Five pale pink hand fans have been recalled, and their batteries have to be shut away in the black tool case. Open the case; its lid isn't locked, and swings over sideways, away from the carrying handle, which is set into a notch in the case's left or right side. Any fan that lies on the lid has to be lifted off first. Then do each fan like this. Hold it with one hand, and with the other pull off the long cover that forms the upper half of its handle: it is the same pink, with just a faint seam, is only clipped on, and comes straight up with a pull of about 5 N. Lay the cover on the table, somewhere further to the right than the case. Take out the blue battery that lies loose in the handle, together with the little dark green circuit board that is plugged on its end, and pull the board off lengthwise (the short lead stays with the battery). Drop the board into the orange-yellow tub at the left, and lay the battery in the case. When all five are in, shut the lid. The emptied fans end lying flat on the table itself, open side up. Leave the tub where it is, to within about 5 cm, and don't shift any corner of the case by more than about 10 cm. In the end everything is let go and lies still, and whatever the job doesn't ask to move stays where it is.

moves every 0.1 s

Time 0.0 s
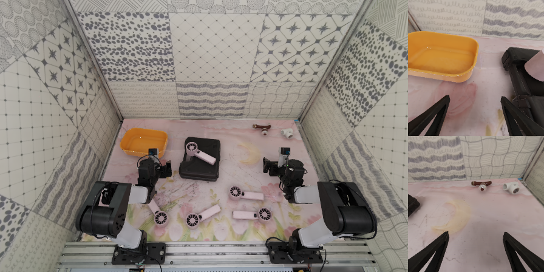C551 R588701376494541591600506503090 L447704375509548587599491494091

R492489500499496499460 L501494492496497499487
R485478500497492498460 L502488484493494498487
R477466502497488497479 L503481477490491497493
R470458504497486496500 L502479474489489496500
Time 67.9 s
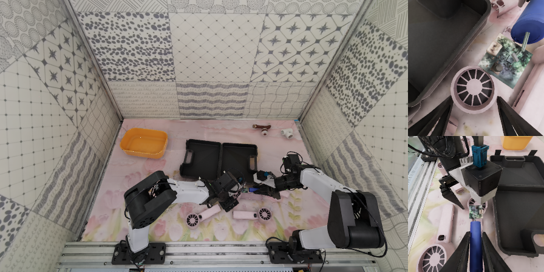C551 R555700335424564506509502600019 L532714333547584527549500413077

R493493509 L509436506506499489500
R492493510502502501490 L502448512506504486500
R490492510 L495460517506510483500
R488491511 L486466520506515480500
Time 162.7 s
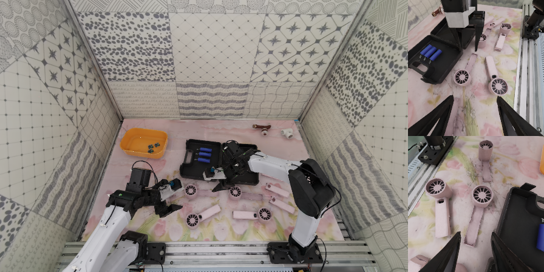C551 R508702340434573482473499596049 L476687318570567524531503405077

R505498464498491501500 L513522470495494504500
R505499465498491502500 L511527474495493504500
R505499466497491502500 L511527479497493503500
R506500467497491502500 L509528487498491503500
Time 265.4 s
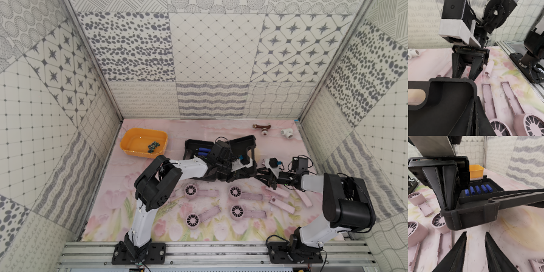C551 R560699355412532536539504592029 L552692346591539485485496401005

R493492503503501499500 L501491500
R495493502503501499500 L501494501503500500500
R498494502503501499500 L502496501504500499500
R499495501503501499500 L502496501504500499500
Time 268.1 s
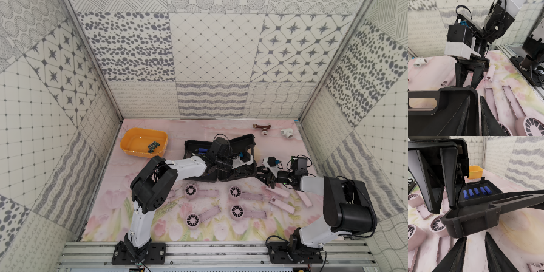C551 R559698355413532538541502591029 L551686347592537486485502401021

R488497493501502500500 L461499494494502504500
R490491498 L463479497
R494488503503502500500 L470462497501503498500
R492479507503501500500 L470457498502503498500
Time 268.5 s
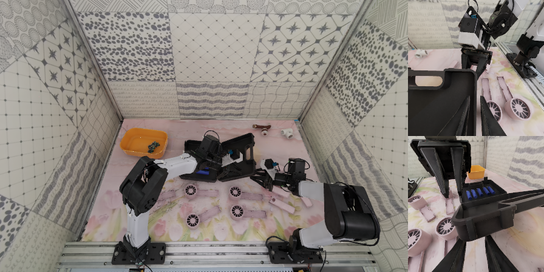C551 R555697352413533538541504591029 L540683348591539486485497401021

R489473508503500500500 L466461499501503499500
R484467509503498500500 L464468503500501499500
R481463511503497500500 L465472504501499498500
R478464512502496500500 L467477509500498498500
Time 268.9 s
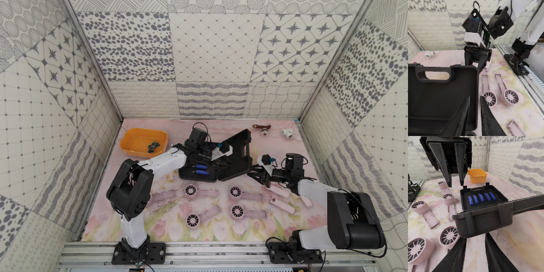C551 R549689353412532535538502592029 L529675351592538488488498401021

R476465511501496500500 L467481516500497498500
R483474510 L476488513
R481475510501499500500 L477488517500498498500
R477475510501499500500 L476488520501498497500
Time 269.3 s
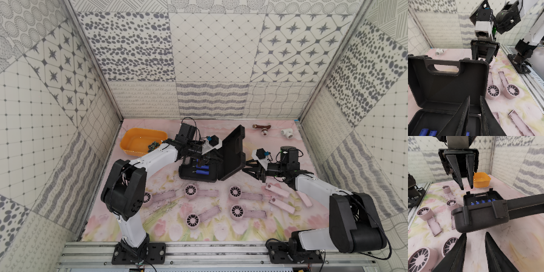C551 R543682355411532531534503594029 L520672357592538493493498400021

R478476511 L480490517501499497500
R474475512503498500500 L477495523500497497500
R470477513502497500500 L477501525499497498500
R476481513 L484504519498498498500
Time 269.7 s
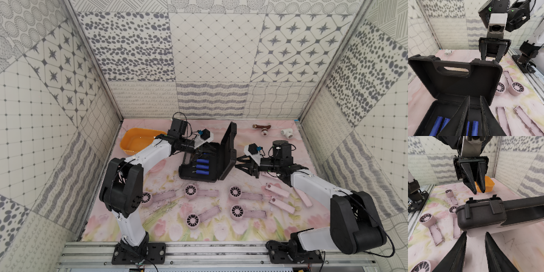C551 R533676356409532527529502596029 L512671365593535498498500400021

R472485514501498500500 L484506522498497498500
R469489515500499500500 L484507524499497498500
R474492514 L489504519499498498500
R471493515501499500500 L488505523500497497500
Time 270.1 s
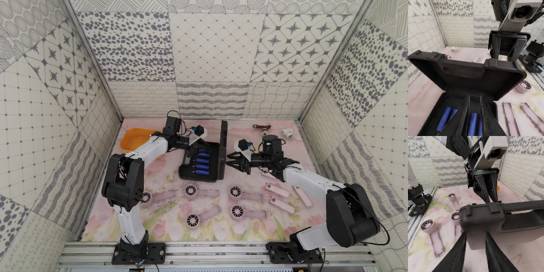C551 R524673357408532522524503597029 L507673372594535502503498400021

R468494517502499500500 L489505525500496497500
R473494517 L493503521501497497500
R471496517503500500500 L492504525500497497500
R470498518503500500500 L493503526500497497500
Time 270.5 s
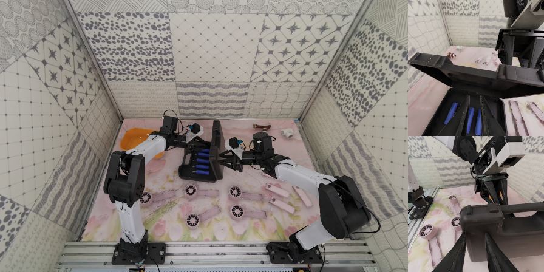C551 R515673358407533518520504598029 L504676379594534506507499400021

R462501519503498500500 L489505524500498497500
R459504519504498500500 L485508517
R464507519504500501500 L477513511499496499500
R468508519504502501500 L471517508500493499500
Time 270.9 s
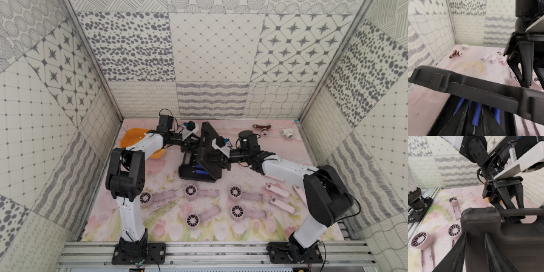C551 R503676360407533513515504599029 L498679385594533511512498401021

R485504515504503501530 L469524505500489499500
R500498513504503501530 L469527504500487499500
R509493512504503501517 L476515505502488499500
R514492509504503501500 L478509510506486499500
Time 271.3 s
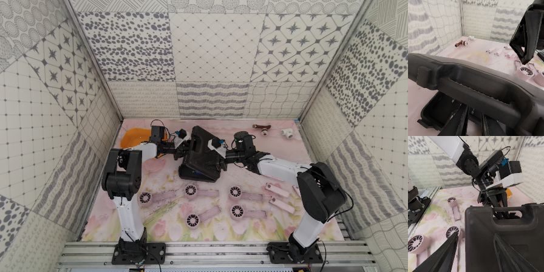C551 R500678361407534513515504599059 L488692384592534520524493403021

R520492507504502501500 L478510512507484499500
R519491504504502501500 L481508511507485500500
R521491501504501501500 L481514513506484500500
R522492499504500501500 L481517515506483500500
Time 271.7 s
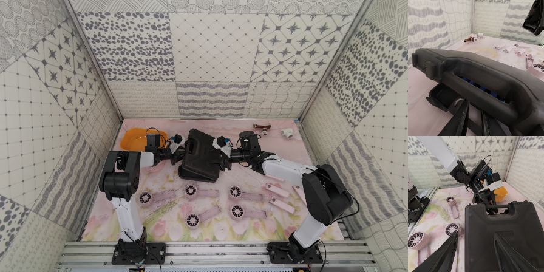C551 R506677362407534515518504598059 L482699384588534533537495407021

R518494500503499501500 L485514513505486500500
R520493500503499501500 L487519513504489500500
R521494498503499501500 L490525512504491500500
R526493497503499501500 L492522509502494500500
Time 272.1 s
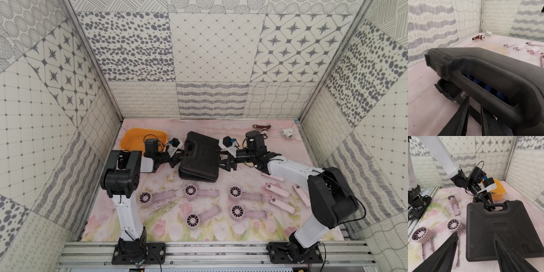C551 R512676361407533515518504598059 L478706386584533543546497411021

R527492497503499501500 L494515506501495500500
R524493497503499501500 L492503502502497500500
R521495496503499500500 L489499497503498500500
R514497497503498500500 L484499490
